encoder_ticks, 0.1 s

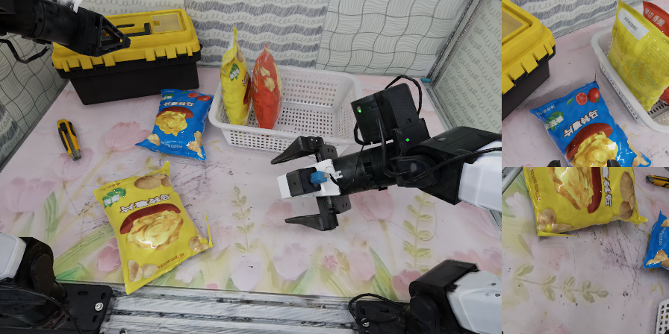R joints 30 56 32 -25 -40 -76, 166 -80 151, 9 80 -59, 82 27 50, 93. L joints 3 80 73 -35 33 21, 395 238 274, 64 -51 -57, -57 -82 9, 30. Camera -122 -27 556, 63 2 -77, 5 -100 2
2386,2686,2411,1764,1598,1186,93,2078,2958,2881,1649,2420,2285,30

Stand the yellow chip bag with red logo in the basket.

2493,2694,2396,1840,1678,1210,93,2165,2963,2841,1599,2542,2427,31
